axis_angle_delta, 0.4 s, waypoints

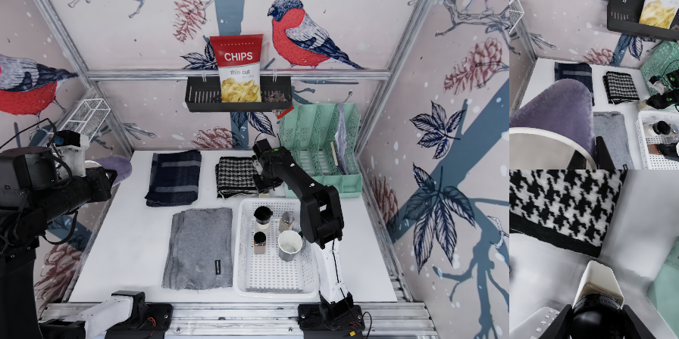R 436 -103 102, 21 10 -97, 41 -91 0, 42. L 229 279 451, 83 -11 -54, -1 -98 18, 7. Camera -121 -63 896, 63 0 -77, 0 -100 0

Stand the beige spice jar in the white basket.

right position: 0.1 -0.3 4.8; rotation: 0.39 -0.92 0.00 1.8; gripper: 3.6
left position: -0.9 -4.0 -2.2; rotation: -0.01 -0.05 1.00 4.5; gripper: 0.0
